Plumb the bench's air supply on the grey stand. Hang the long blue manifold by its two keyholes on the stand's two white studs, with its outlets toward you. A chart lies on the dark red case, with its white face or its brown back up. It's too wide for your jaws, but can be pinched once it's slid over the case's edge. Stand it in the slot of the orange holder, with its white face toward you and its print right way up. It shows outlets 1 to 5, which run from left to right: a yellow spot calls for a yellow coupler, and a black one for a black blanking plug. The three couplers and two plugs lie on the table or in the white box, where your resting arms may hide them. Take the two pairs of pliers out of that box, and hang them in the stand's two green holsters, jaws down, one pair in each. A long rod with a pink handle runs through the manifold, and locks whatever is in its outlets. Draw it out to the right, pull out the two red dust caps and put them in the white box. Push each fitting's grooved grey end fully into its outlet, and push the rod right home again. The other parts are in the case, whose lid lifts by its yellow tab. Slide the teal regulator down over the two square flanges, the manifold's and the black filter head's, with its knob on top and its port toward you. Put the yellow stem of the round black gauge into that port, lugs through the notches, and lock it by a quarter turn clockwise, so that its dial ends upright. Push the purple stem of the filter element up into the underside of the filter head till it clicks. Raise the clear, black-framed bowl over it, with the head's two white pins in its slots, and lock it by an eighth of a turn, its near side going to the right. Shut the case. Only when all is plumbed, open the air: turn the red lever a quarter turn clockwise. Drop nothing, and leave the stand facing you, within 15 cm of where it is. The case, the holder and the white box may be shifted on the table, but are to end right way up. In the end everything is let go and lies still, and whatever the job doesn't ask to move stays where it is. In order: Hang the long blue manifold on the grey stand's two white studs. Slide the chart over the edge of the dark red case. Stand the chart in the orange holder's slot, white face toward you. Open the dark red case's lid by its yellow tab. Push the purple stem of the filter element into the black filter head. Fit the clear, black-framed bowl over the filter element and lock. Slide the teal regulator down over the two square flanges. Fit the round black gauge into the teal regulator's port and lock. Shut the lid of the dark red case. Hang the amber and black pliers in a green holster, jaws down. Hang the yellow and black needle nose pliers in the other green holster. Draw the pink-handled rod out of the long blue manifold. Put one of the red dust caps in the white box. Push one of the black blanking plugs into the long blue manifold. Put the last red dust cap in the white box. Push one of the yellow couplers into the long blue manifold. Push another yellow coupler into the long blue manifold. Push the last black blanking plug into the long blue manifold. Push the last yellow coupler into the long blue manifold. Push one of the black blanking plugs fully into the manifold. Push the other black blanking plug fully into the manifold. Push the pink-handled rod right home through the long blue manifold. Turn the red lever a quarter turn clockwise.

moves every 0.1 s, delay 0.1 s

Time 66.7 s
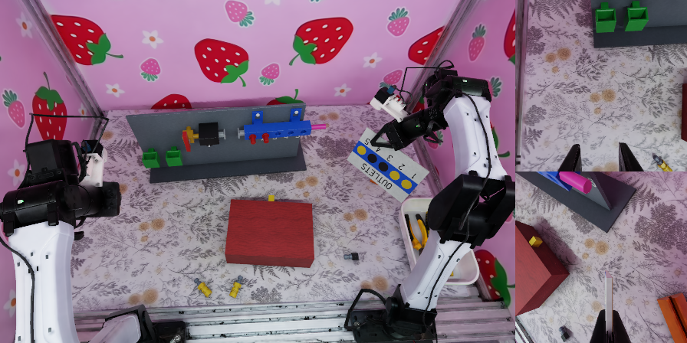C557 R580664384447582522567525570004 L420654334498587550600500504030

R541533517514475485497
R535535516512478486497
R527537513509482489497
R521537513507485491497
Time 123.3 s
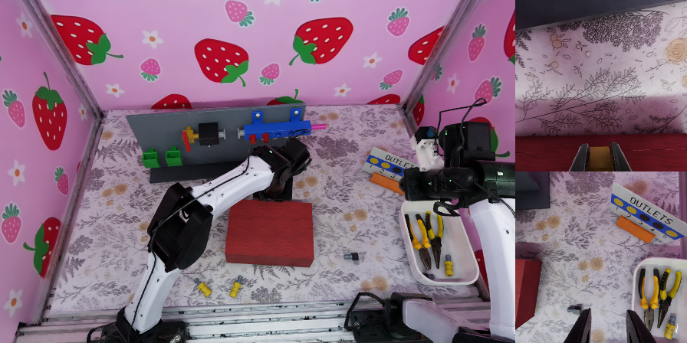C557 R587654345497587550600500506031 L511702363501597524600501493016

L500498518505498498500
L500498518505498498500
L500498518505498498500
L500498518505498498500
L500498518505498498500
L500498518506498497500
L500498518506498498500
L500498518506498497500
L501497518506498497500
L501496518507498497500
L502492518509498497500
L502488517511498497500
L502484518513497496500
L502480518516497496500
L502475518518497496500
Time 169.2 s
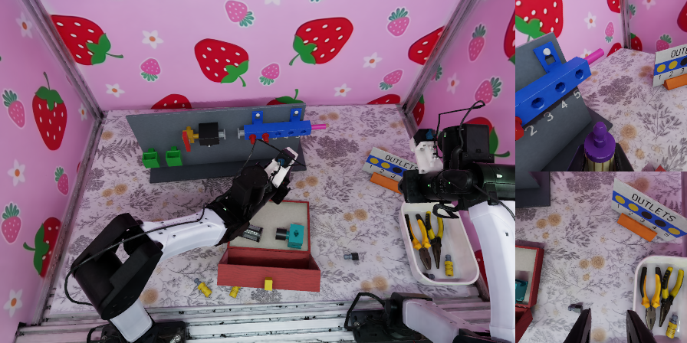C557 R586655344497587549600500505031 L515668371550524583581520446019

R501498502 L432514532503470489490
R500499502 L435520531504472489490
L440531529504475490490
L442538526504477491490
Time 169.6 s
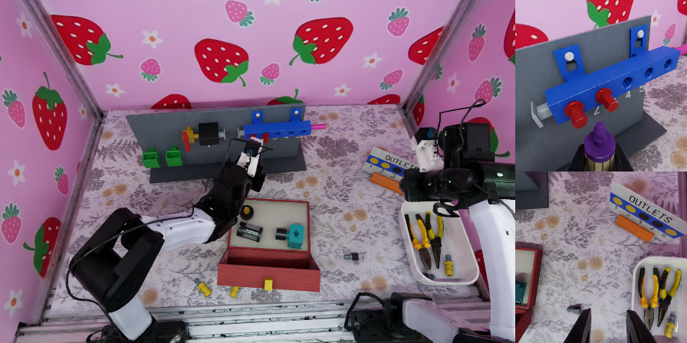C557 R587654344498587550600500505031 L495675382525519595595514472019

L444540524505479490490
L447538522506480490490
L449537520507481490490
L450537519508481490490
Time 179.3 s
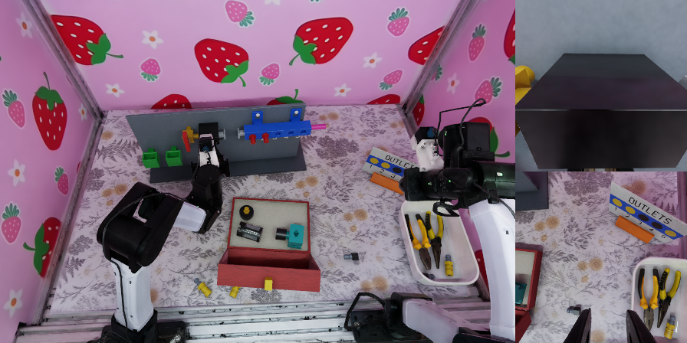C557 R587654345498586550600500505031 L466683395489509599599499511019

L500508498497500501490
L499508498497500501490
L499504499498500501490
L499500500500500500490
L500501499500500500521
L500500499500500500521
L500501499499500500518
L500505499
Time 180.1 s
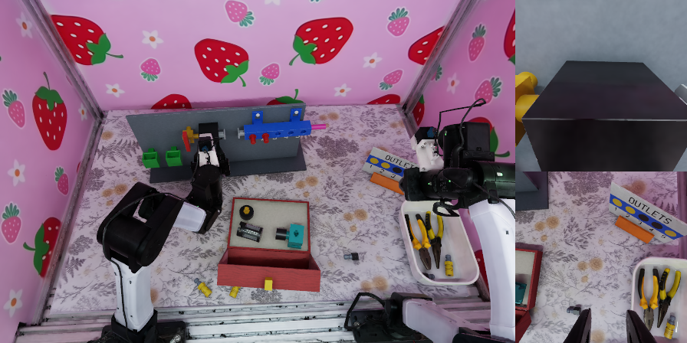C557 R587654345498586550600500505031 L466682395489507599599498511039

L500507499496500502500
L500508499496500502500
L500507499497500502500
L499507499497500502500
L499506499497500501500
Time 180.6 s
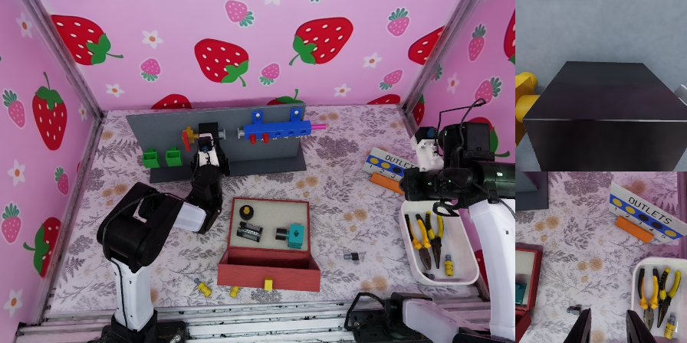C557 R587654345498586550600500505031 L466682395489507599599498511039

L500505499
L500503499
hold
hold
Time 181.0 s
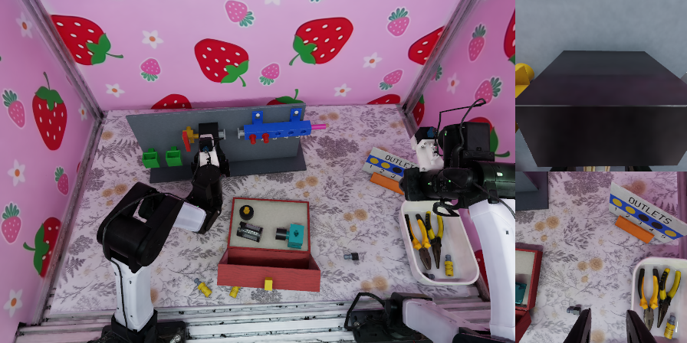C557 R587654345498586550600500505031 L466684395489510599599500511039

L500498500
L500497500
L500497500
L500497500
L500497500
L500497500
L500497500
L501498500
hold
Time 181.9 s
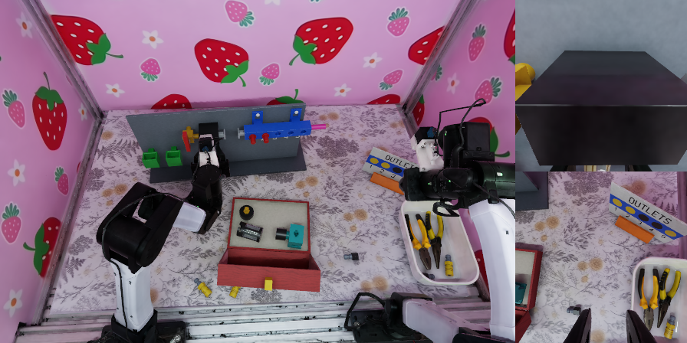C557 R587654345498586550600500505031 L466684395489510599599499511039

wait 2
L500500498
L500500495
L500499492
L500497490
L501495488
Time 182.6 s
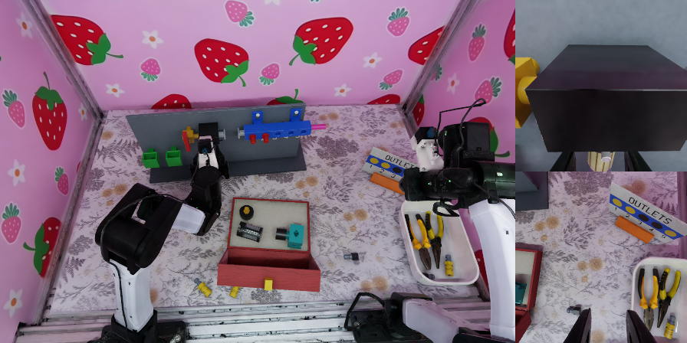C557 R587654345498586550600500505031 L466684393489511599599500511039

L502495487
L501495486
L500495486
L498494486501498499500
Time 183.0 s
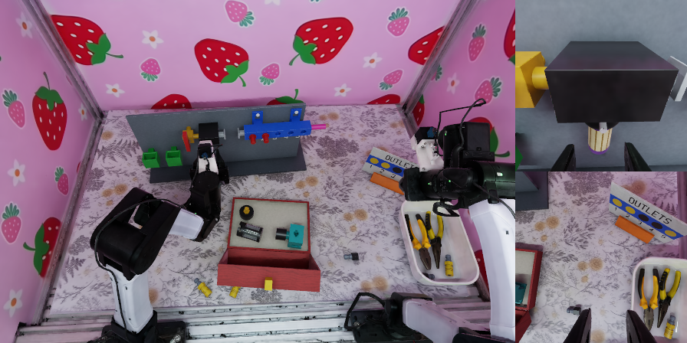C557 R587654345498586550600500505031 L466684388490512599600500510039

L497493487500498499500
L495492488498498499500
L494495487497498500500
L494500487495499501500
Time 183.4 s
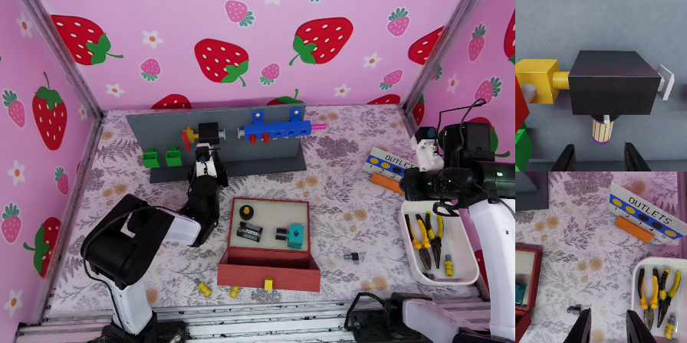C557 R587654345498586550600500505031 L465680384490511599599498510039

L494505487493499501500
L495507487493499502500
L495506487493499501500
R493503499498496500500 L494506488492499501500
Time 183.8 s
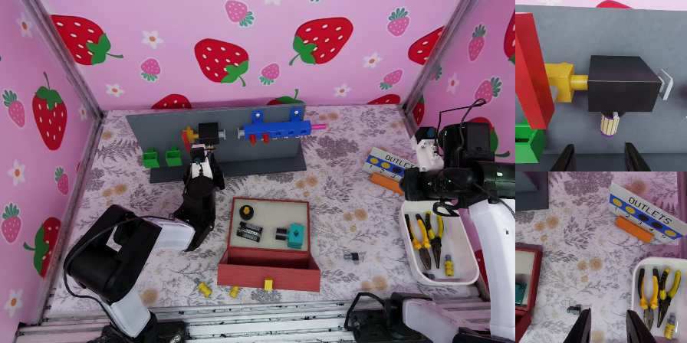C557 R587654345498586550600500505031 L464679381490514598599498511039

R486506499497493499500 L493506490492499501500
R468515497492484498500 L492505492492499502500
R454523495487476497500 L491507492491500502500
R444531493483471496500 L492509492490500502500
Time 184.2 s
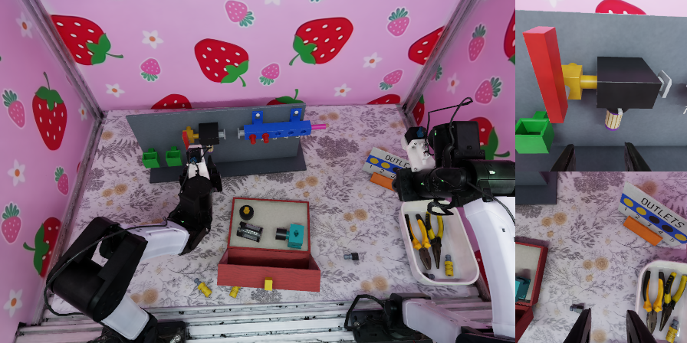C557 R581656345494588547599499515031 L463677378490518598599498511039

R443534491481469495500 L491509492490500502500
R442534490482468495500 L490509493491500502500
R442531490482468495500 L490509493491500502500
R440529490483467496500 L490508493491501501500
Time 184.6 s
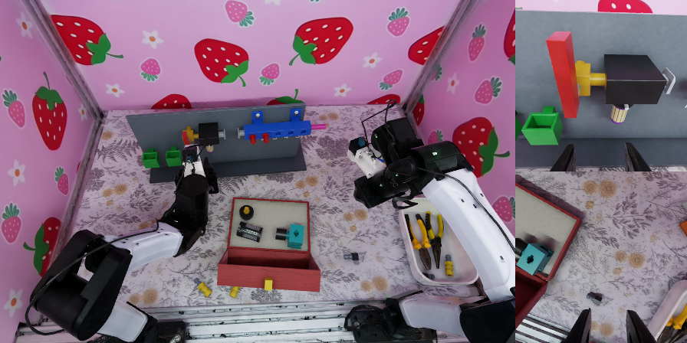C557 R559668344486596524586500551031 L460675375490524597599499511039

R439528489482467496500 L491508492490501501500
R439528488482466496519 L491508492490501501500
R439528486481466496519 L492508492490500501500
R440528485481467497519 L490506492489500501500
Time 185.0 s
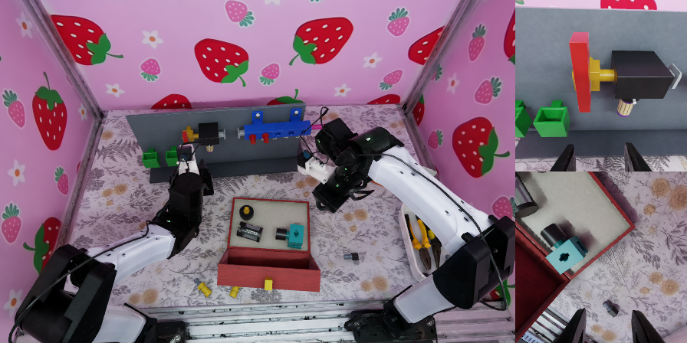C557 R537678344487599503564506577050 L458675372491530595599499510039

R441528484480468496510 L488503491489500501500
R443528483481472497505 L485497489488501501500
R444528481483475496500 L485493488487501500500
R448527479486483497500 L485493487486501500500
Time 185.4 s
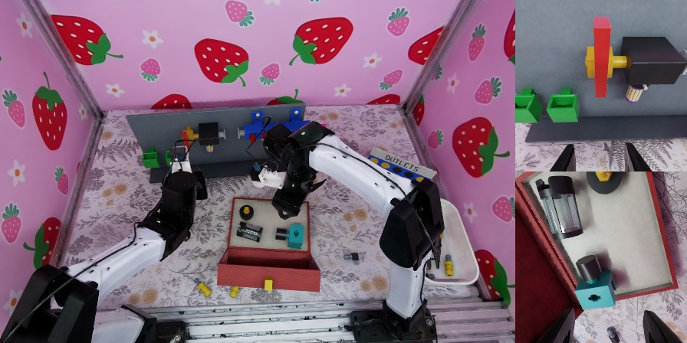C557 R515688344492599487538516591059 L453674368491539592600500510039

R450525480489489497500 L485496485484501500500
R464519481491495497500 L481498480481502500500
R477515484492498497500 L478497476478502500500
R493508486492501497500 L474494471475503500500
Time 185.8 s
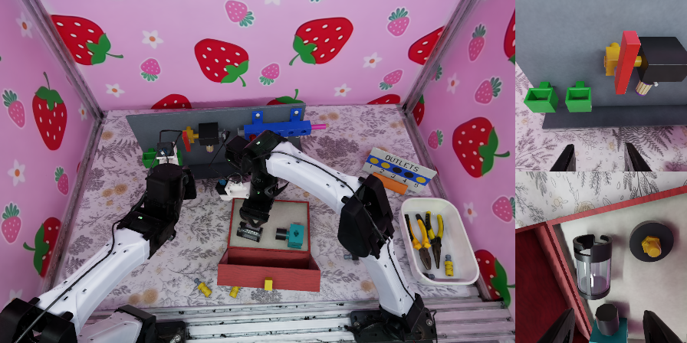C557 R499695341493598482528519594059 L447669364492550586600500510039

R501504488493502497500 L474493467473504500500
R505503488493501496500 L472495462470504500500
R505503488493501496500 L472498457467506500500
R505503488494501496500 L468496450468506500500
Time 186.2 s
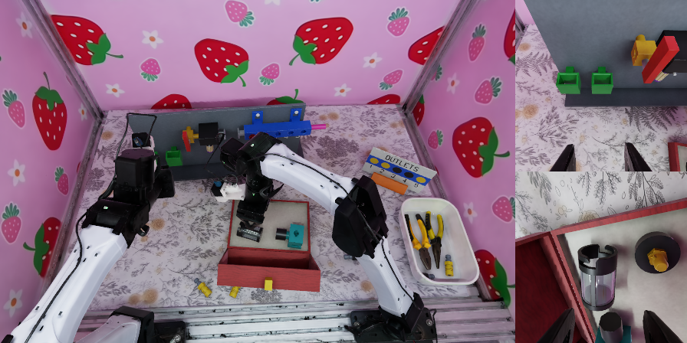C557 R498695341493598482528520594059 L437661356493567574599499511039

R505504488494501496500 L466494445469507500500
R505504490494500497500 L467494444473507500500
R503503492496500498500 L470492445477508500500
R502502494 L480496456483509499500
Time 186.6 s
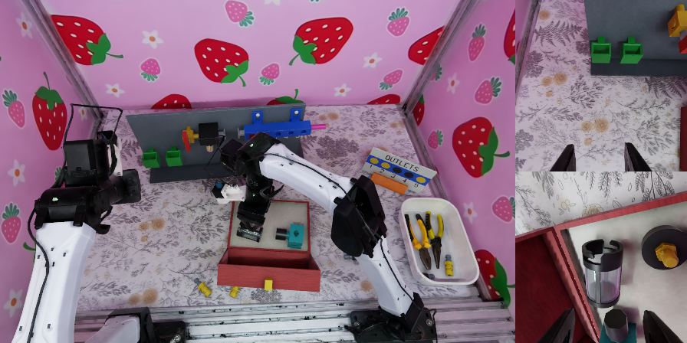C557 R499696339496597477530523593059 L422655342492581558599501513039

R501500497 L489498466487509499500
L500501479491509499500
L504500488494507499500
L504499495497505499500
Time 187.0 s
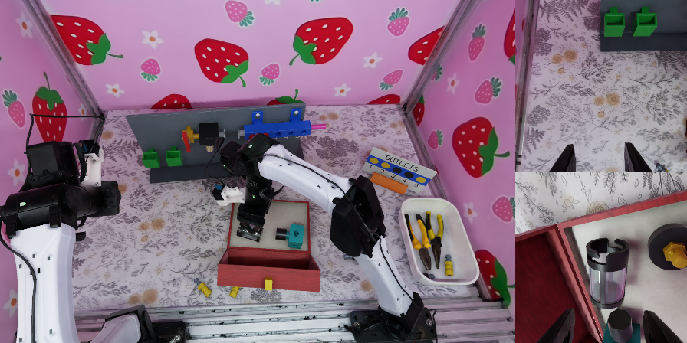C557 R499696338496597476530524592059 L419655335495586551600501509039

L502498498498503499500
R500498501 L501497499
R499497502 L501496499
R499497502 L500498500
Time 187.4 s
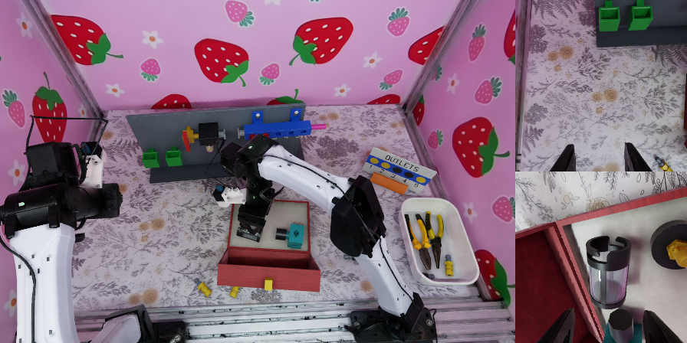C557 R500697338497597476530524592059 L420654334496586550600501506039

R499497502
R499497502 L500503501
R499497502
R499498502
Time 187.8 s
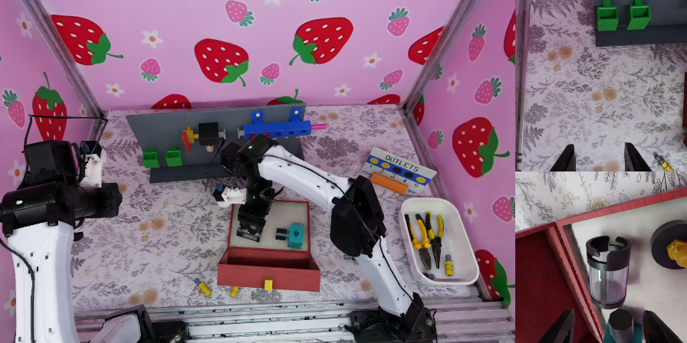C557 R500697338497597476530524592059 L420654334497587549600500505039

R499498502
R499498501
R499506499503499500500
R499514497504499499500
R499514497504499499500
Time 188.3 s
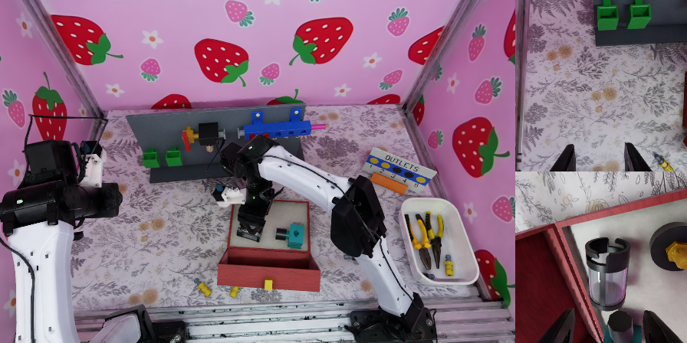C557 R500698337497597476530524592059 L420654334497587549600500505039

R497514499505499499500
R497513501505499500500
R498512501505500500500
R499509501505500500500
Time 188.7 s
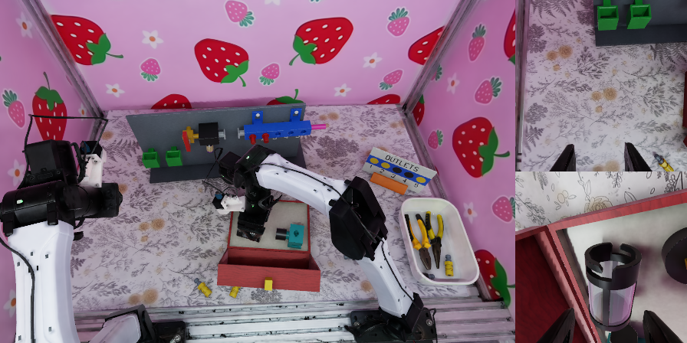C557 R500704335498598478529521593059 L420654334497587549600500505039

R498507502504500500500
R498506502503500500500
R499507502
R500510500
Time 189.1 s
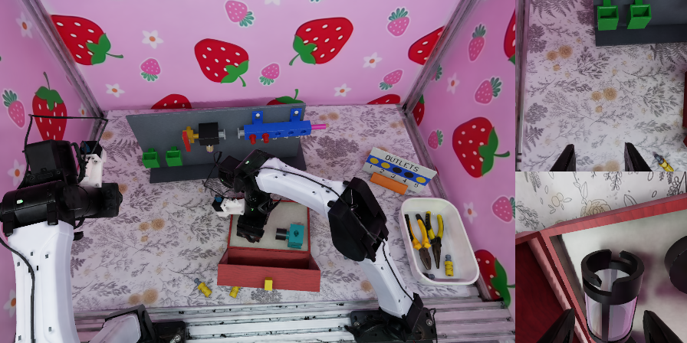C557 R499706336498598480529520594059 L420654334497587549600500505039

R501510499
R500507500
R500504501
R500502501
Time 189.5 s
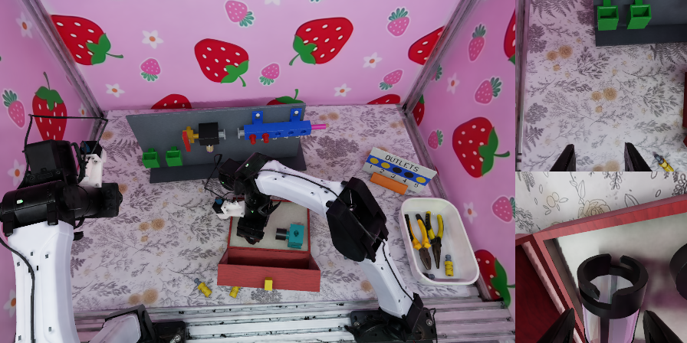C557 R499707335498598480529520594059 L420654334497587549600500505039

R501502501
R501502500
R501502500
R501502499
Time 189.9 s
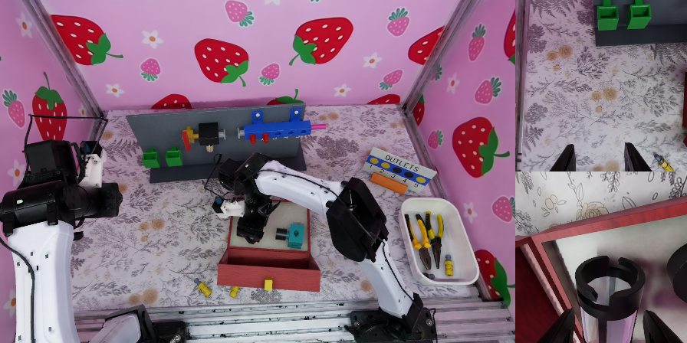C557 R499708335498598481529519594059 L420654334497587549600500505039

hold
hold
hold
R500500500500500500460
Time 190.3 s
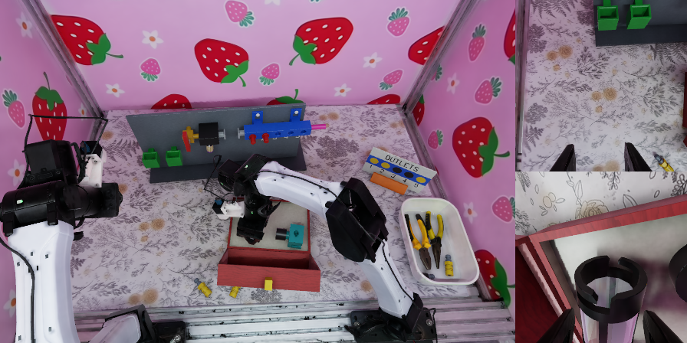C557 R499708335499598481529518594059 L420654334497587549600500505039

R500500500500500500460
R500500500500500500460
R500500500500500500460
R500500500500500500460
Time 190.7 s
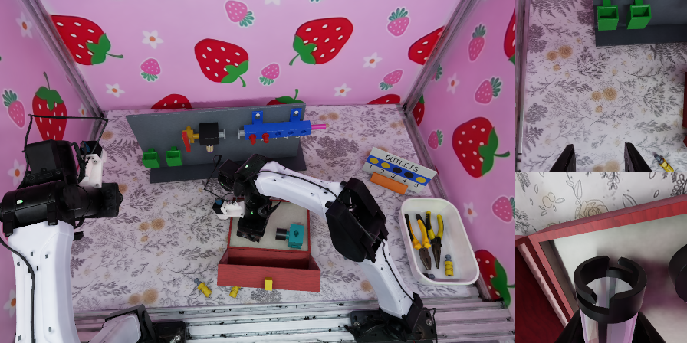C557 R499708335499598481529518594040 L420654334497587549600500505039

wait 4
R500495500
R500491500
R500478500
R500466500
R498456504503502502490
R499452507504504503490
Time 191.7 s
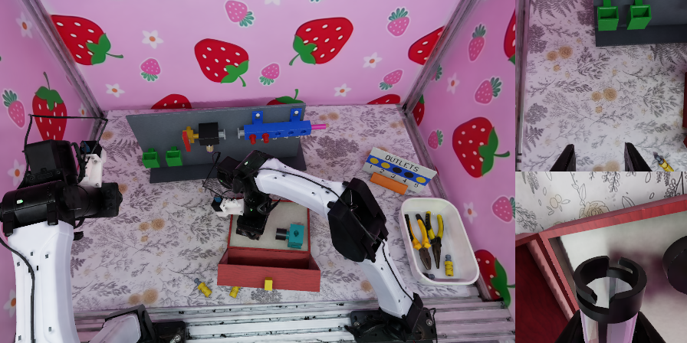C557 R498702336497598483529517594040 L420654334497587549600500505039

R497459515509508506490
R493465524513513510490
R490476532517517513490
R485484538520519516490
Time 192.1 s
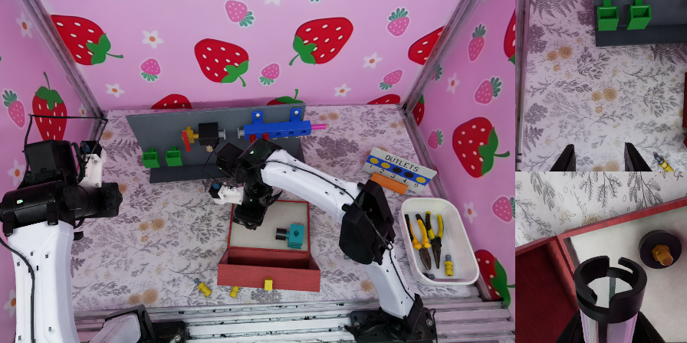C557 R496691340489599493536511593040 L420654334497587549600500505039

R482490543522520517490
R478492547523521518490
R475491547524520519490
R473488546525520520490
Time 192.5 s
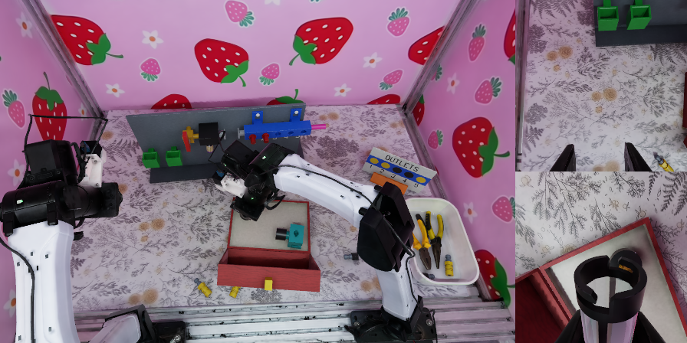C557 R493692348478597513551500586040 L420654334497587549600500505039

R473486544526520521490
R473484544526520521490
R471482542527520522490
R470480541527519522490
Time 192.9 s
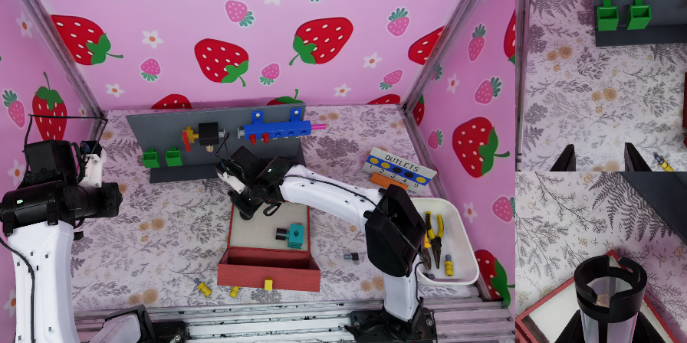C557 R490694356470589535566492575040 L420654334497587549600500505039

R471479539527520523490
R472478538528520524490
R473477537529521525490
R473477536530522525490
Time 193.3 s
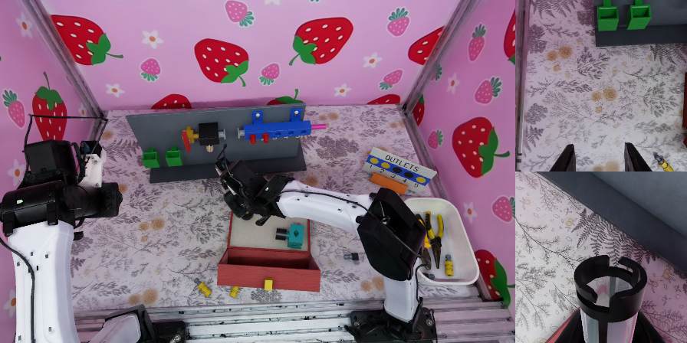C557 R485696362466575557578488561040 L420654334497587549600500505039

R472480535531523526490
R471487534531525526490
R470502530530526525490
R469508528529526525490
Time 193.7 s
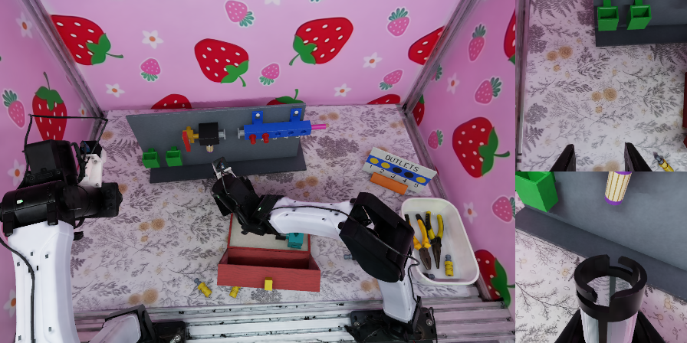C557 R476696368467550580590491543041 L420654334497587549600500505039

R471507528525522522490
R472499530521518521490
R482484530516513519490
R491478527512510516490
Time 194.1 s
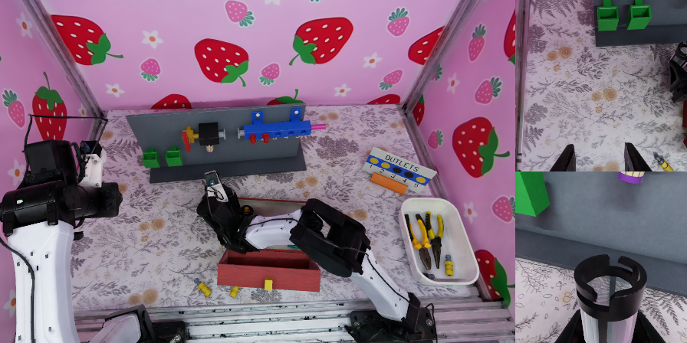C557 R468705373475534591596494529041 L420654334497587549600500505039

R498480519508507512490
R498487514506505509490
R499493512505504506490
R500494511504504506490
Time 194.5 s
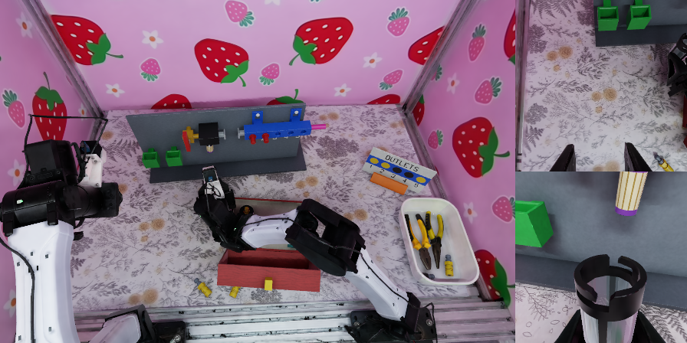C557 R467702374475529592596499527041 L420654334497587549600500505039

R500495511504504505490
R500495511504504505490
R500496509504503505490
R500497506503502503490
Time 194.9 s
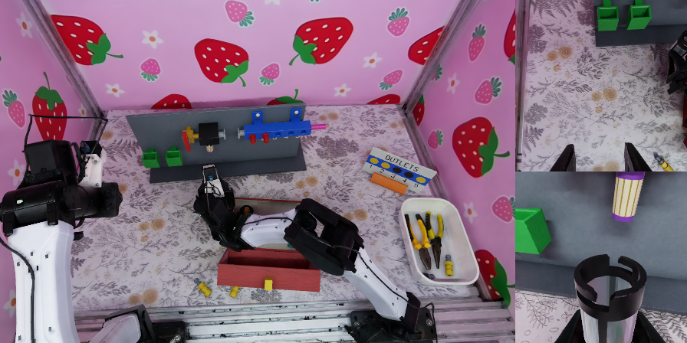C557 R467701376476526594597501524041 L420654334497587549600500505039

R500497503
R499498501
hold
hold
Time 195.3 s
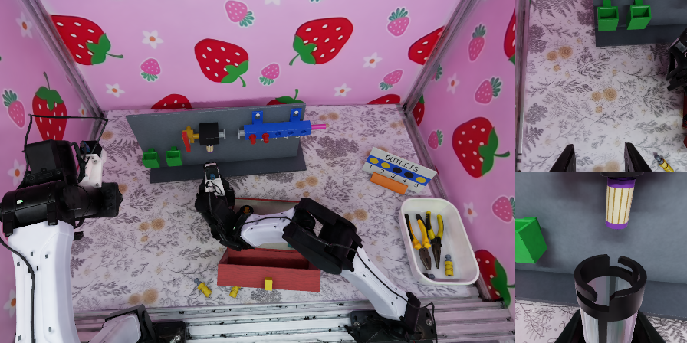C557 R467700377477524594597503523041 L420654334497587549600500505039

hold
hold
hold
hold
hold
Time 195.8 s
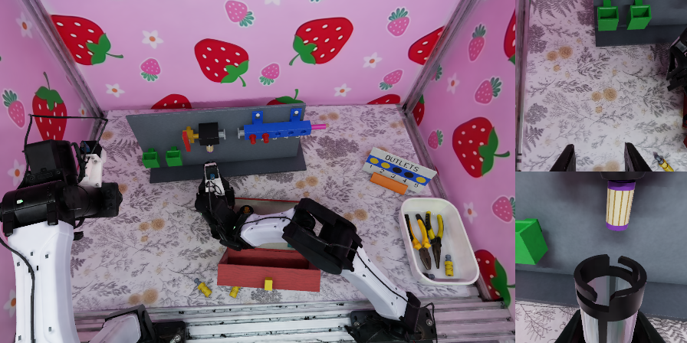C557 R467700377477523594597503523041 L420654334497587549600500505039

hold
R500501501
R500501503
R499502508499499500490
R499502513499498501490
R499503517498497501490
R499504518498496500490
R497503517499496500490
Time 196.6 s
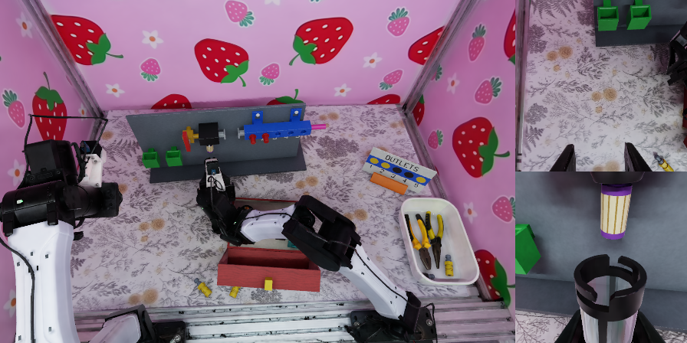C557 R467700383477523594597504523041 L420654334497587549600500505039

R495504514499496500490
R495504510498496499490
R495504508498496499490
R496503507498496499490
